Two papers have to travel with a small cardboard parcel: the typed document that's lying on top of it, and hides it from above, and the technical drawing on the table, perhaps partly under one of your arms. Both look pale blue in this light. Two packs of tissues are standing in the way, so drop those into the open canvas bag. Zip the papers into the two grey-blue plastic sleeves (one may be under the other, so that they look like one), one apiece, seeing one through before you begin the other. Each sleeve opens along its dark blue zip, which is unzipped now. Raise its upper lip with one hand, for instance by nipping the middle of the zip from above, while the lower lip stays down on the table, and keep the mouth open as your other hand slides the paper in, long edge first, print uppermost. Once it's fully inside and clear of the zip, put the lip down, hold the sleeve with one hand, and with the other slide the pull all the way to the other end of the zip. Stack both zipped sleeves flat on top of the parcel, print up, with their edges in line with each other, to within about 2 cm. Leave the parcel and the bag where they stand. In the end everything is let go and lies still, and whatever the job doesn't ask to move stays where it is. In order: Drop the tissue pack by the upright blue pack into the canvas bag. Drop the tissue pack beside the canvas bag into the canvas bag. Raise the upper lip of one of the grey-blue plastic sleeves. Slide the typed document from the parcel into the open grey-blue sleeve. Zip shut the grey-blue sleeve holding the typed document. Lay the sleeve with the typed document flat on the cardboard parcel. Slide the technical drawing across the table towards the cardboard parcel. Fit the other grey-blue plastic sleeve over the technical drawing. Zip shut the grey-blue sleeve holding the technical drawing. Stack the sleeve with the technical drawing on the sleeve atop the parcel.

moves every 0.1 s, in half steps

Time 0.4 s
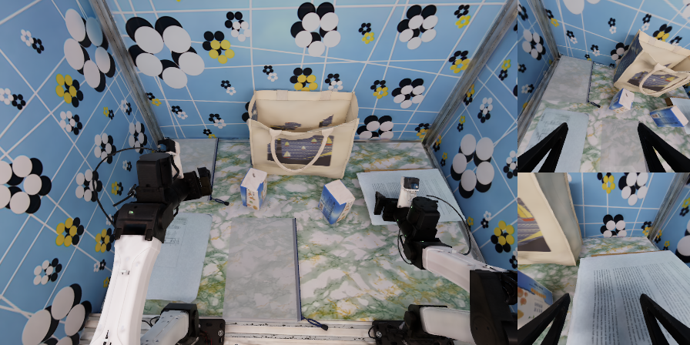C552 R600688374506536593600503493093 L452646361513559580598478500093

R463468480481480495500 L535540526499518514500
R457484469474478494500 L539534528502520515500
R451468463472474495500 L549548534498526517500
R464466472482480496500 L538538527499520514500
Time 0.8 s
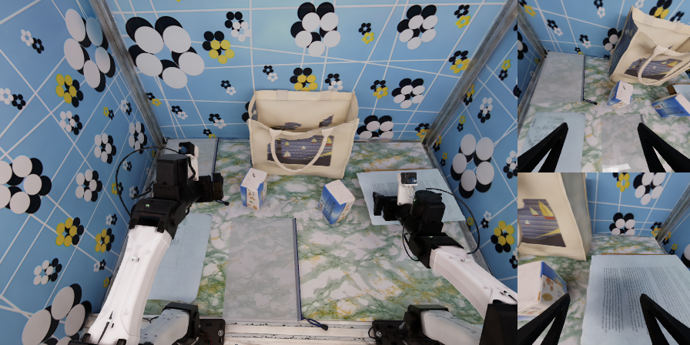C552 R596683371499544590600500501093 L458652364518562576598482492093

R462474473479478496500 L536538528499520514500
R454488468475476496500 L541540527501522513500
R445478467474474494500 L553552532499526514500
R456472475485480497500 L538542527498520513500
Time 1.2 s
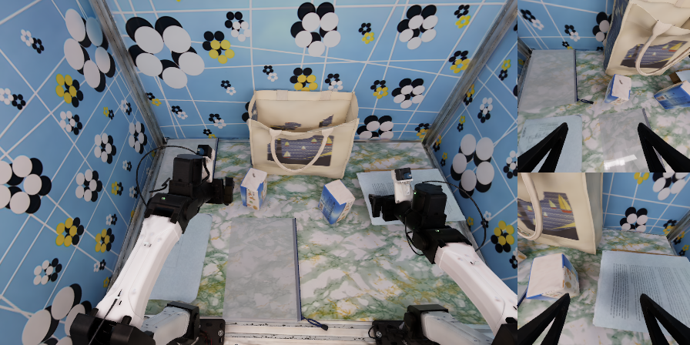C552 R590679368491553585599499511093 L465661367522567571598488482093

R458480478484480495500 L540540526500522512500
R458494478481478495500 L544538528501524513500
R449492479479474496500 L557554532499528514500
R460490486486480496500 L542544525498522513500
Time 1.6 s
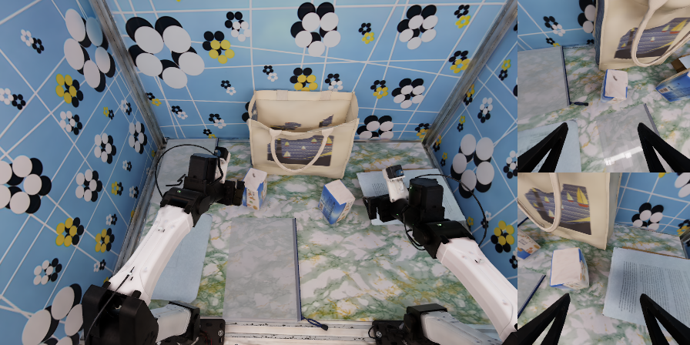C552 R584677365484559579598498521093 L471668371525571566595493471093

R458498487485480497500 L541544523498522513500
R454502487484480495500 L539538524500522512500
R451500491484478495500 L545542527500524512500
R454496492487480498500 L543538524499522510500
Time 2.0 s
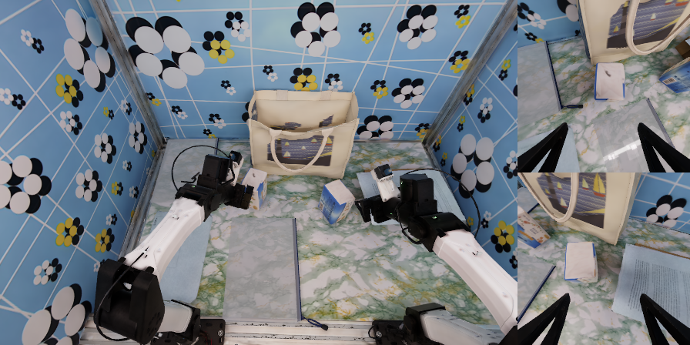C552 R577678363478566572595498530093 L477677373527576560592497462093

R471496493492486498500 L531518519503516505500
R468496493492486498500 L521498516505512502500
R468494495492486498500 L515486514509508500500
R464492497493486499500 L511486512506506499500
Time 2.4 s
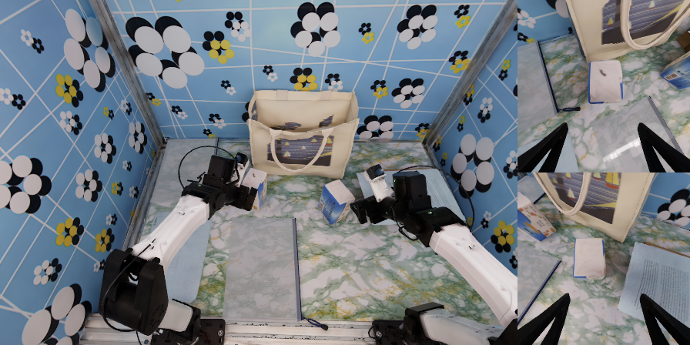C552 R573679362475571566593499537093 L480681374528577557590499457093

R469492497493488499500 L510488510506506499500
R472494495493488499500 L510488510504506500500
R473492497494488501500 L510490510504506500500
R473492497496488500500 L509490508
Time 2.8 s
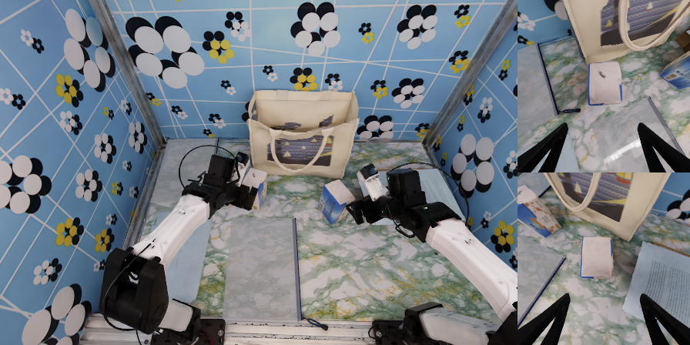C552 R570680362473574562591500541093 L480681375528577558590500456093

R473492497496490500500 L507490508
R478490498497492499500 L505492504
R486488499498494501500 L504496502
R491488500
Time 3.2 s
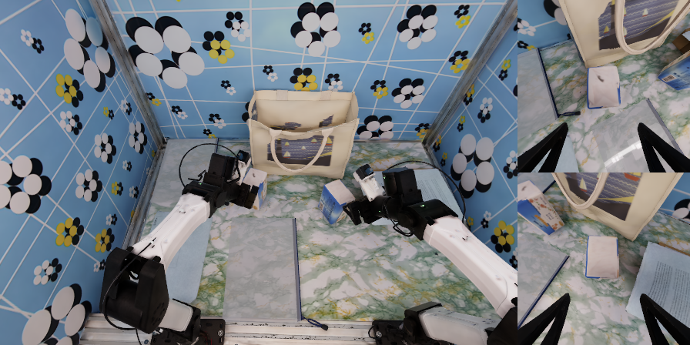C552 R568680361472575560590500543093 L481680376530576558589500455093

R491488500
R492488502
R492488502
R492490502
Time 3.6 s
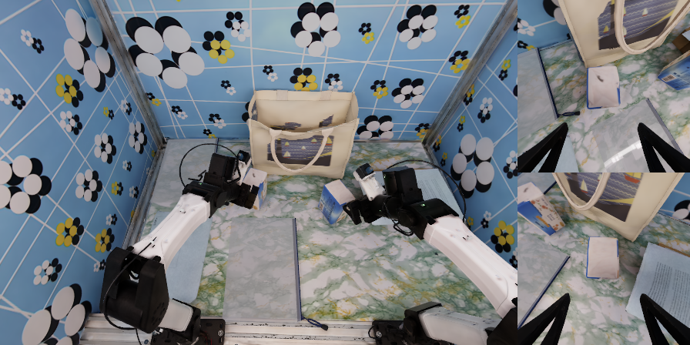C552 R567679361471575560590500543093 L481680376530576558589500455093

R494494501
R496498500
hold
hold
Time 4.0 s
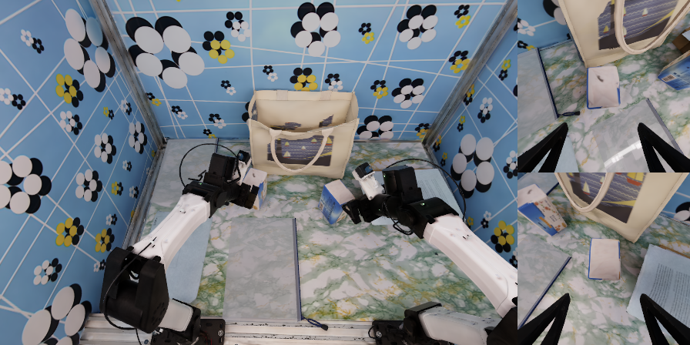C552 R567678361470575559590501545093 L481680376530576558589500455093

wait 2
R491522517510500506500 L509518516510496494500
R483544535520500511500 L518534531521492488500
R481554539523500512500 L520544535521492488500
R479558544527500515500 L519552542524492486500
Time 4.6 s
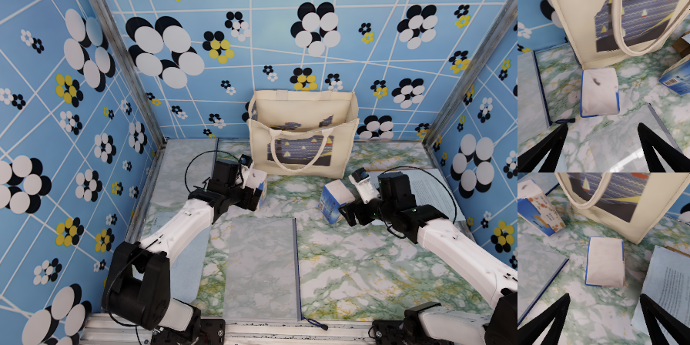C552 R565686364468571562589500546093 L484686378532571563589499455093

R478536550532502516500 L517538550531492485500
R479524551536502519500 L516530548533494486500
R483508539529502515500 L511514535525494488500
R486502536527504515500 L510504534525494488500
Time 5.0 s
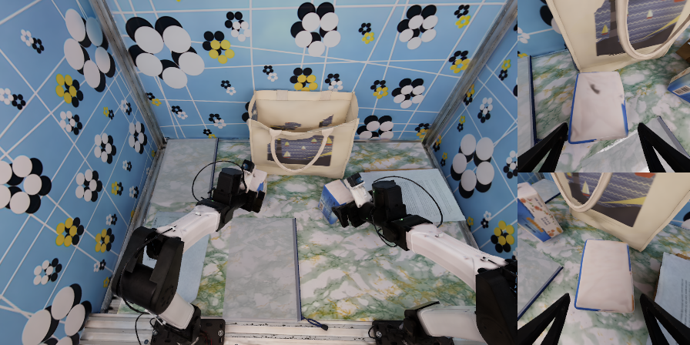C552 R562693369464562569589500546093 L487692384535562570590499456093

R487498530524504514500 L507500528524496489500
R489510525520504511500 L505512525520496491500
R494516517515504510500 L503520517515496494500
R496512514515502510500 L502516515512496493500
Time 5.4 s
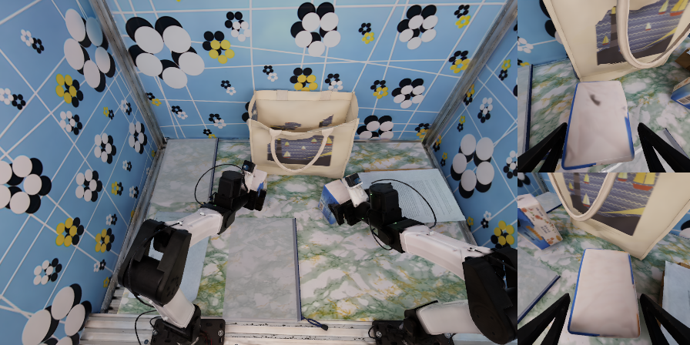C552 R560695373462555574589499546093 L488694387537555575590500456093

R496508514515504510500 L501512513512496493500
R497510511512502509500 L500512512510496494500
R497512511512504509500 L499516510510496494500
R499508507509504508500 L498514505507496496500
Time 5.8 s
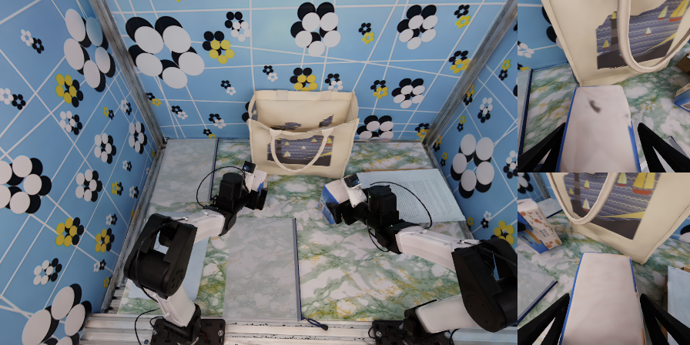C552 R559696375461551577589499546093 L489696390538550578590500456093

R501506502506504506500 L496512500505496497500
R502500499505502504500 L495506498
R502502496503502505494 L494506497502496499494
R504506495502502503494 L493510495499496498494
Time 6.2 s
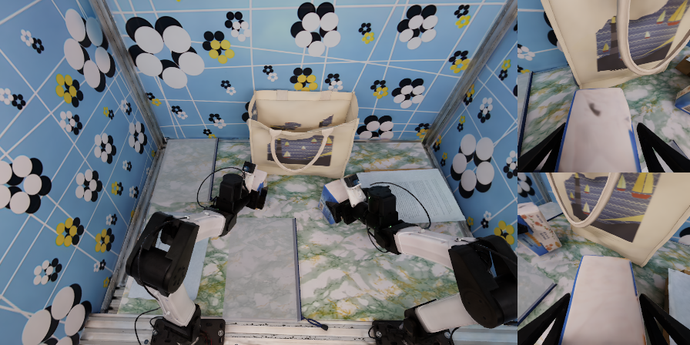C552 R559696376460548578589499546089 L490695390539547579590500456089

R504508495500504504488 L492512493497496499488
R506508494499504503488 L494512494497496499488
R505506497499502503488 L495508496498498501488
R503502498500502500488 L497504499500498500488
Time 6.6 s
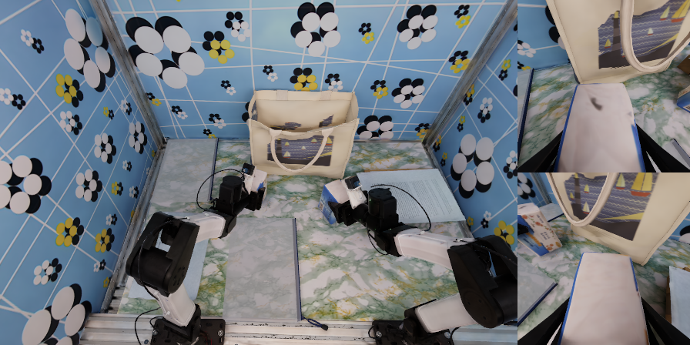C552 R559697375460548578589501545072 L489697390537548579591500458072

R503502501500502500488 L500502500500500500488
R503500501500502500488 L500500500500500500488
R503502501499502498488 L500502500500500500488
R503502501499500498488 L502502499500500500488
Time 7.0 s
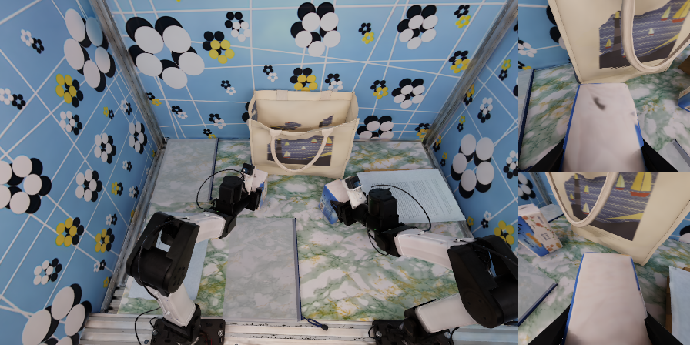C552 R559697375460547578589501545056 L489697390537548580591500458057

R503502501499500498488 L500502500500500500488
R502502499499500498488 L500500500498500501488
R500502500499500498494 L500500500498502501488
R502502499499500498494 L500500500498502501494
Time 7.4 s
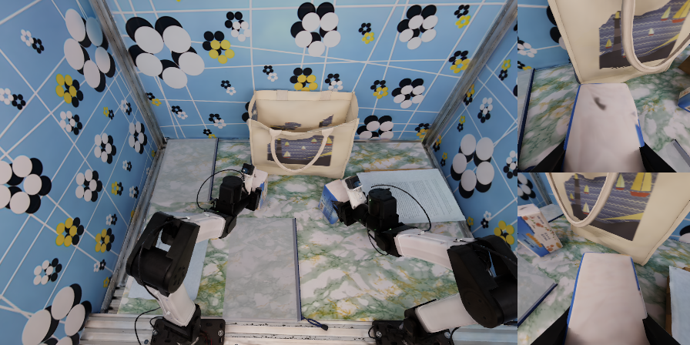C552 R559697375460547578589501545055 L489697390537547580591500458055

R502502499499500498494 L500500500498500501494
R500500500500500500504 L500500500498500501494
L500500500498500501504
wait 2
L499470498502500499500
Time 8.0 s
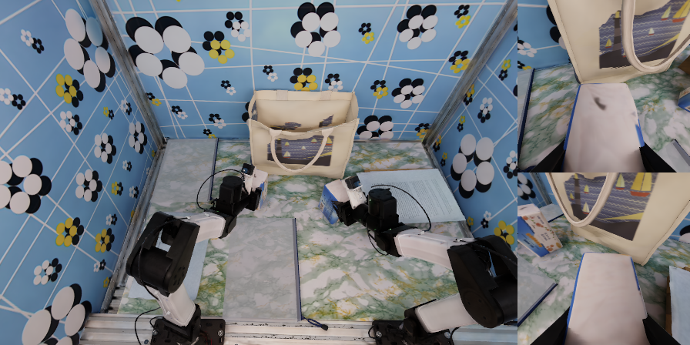C552 R559697375460547578589501545055 L489697390537548580591500458055

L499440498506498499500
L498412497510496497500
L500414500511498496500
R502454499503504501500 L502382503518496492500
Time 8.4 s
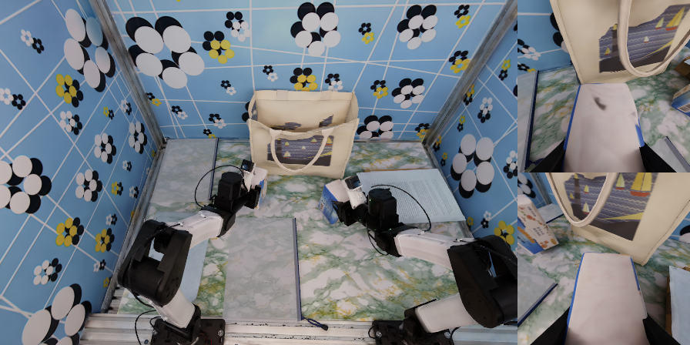C552 R559697375460548578589501545055 L488690388537548580591500458055

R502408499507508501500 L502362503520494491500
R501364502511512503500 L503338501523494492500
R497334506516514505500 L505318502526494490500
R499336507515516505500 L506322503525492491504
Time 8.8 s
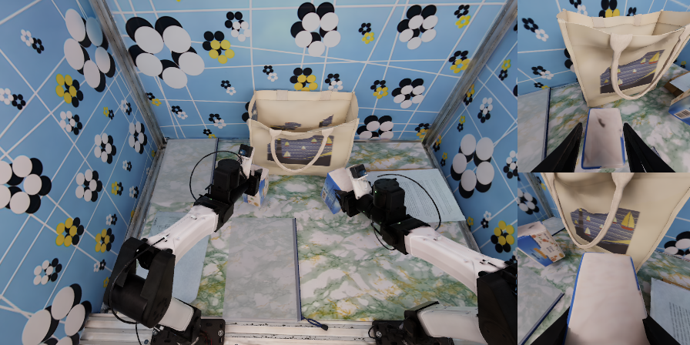C552 R559677376463542583591499542055 L490668389537538585592501460052

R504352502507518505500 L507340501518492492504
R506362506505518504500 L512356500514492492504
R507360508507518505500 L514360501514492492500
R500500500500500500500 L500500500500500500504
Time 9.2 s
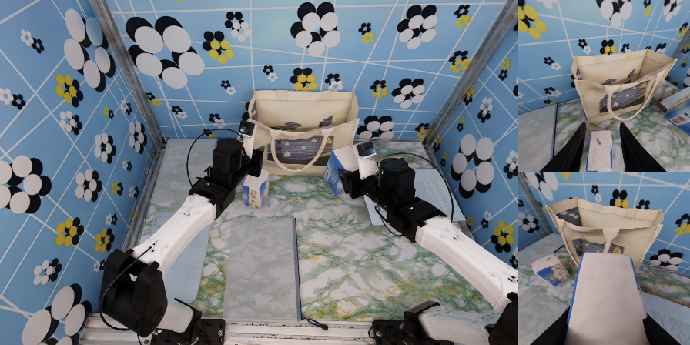C552 R558657378468537587593498536055 L493646391536529588592501462044

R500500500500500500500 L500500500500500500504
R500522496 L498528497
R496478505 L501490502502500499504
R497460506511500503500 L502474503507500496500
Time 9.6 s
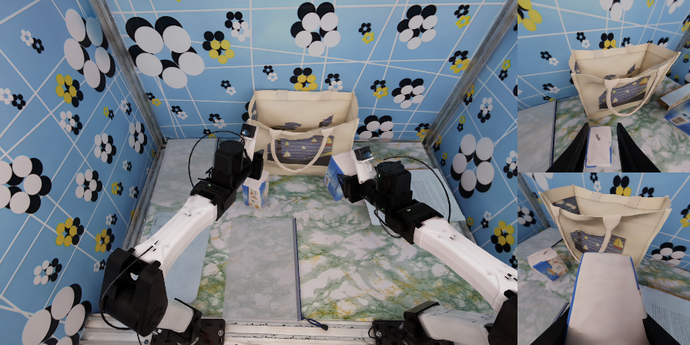C552 R559663377469542585593498535055 L493651390536534587592502462036

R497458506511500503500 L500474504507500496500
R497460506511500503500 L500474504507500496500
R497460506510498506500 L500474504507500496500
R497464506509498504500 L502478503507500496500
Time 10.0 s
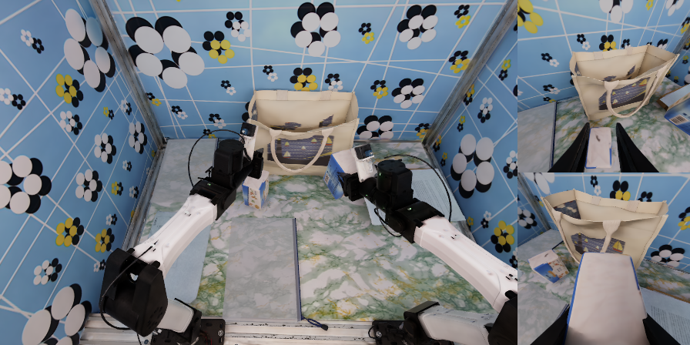C552 R558661377468540586593498535055 L493650390536533587592502462035

R498474504506498503500 L501482502505500497500
R497482502505500502500 L501486502
R497490499 L501488502
R499492498 L500490500
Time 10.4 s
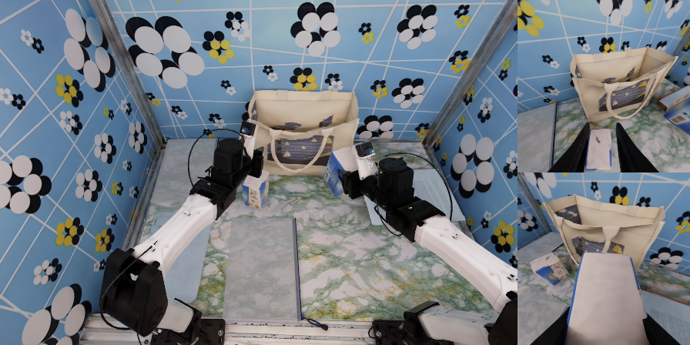C552 R558659378468539586593498535055 L493649390536532588592501462035

R502494499 L500492500
R502494499 L500496500
R501498502
hold
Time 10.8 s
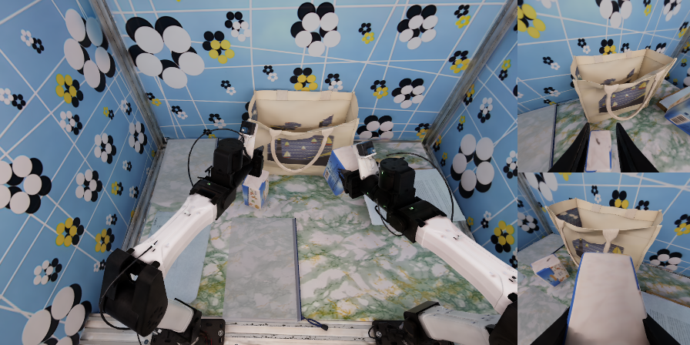C552 R558658378468538587593498535055 L493648391536531588592501462035

hold
hold
R498474505501502502500 L493524492497500502520
R499444510504506502500 L488546484490502503520
R499422514505510502500 L483568478487502505512
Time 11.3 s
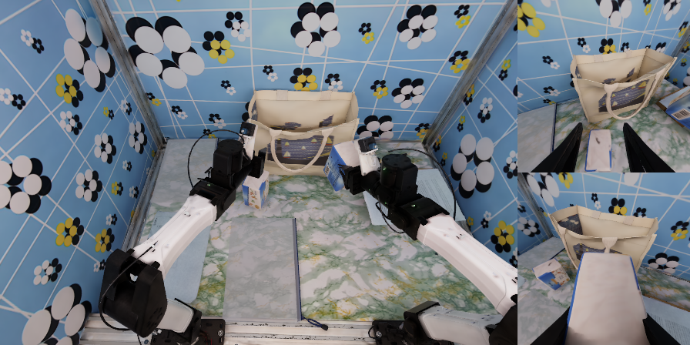C552 R558654378468535588594498535055 L493649390536531588592501461054

R499420514504512502500 L480586472482502505522
R501436513498514501500 L480590472481502506522
R502452515493514499500 L481586474482502505512
R503456517490516499500 L482584476482502505517
